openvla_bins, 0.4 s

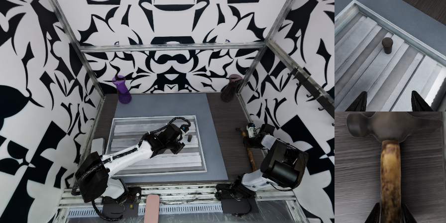R 519 202 922, 8 24 97, 100 2 -8, 25. L 67 172 796, 49 14 86, 62 63 -46, 56. Camera 880, 0 -60 -80

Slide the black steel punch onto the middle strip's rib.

128 127 129 130 128 128 138 128 128 128 128 128 128 157
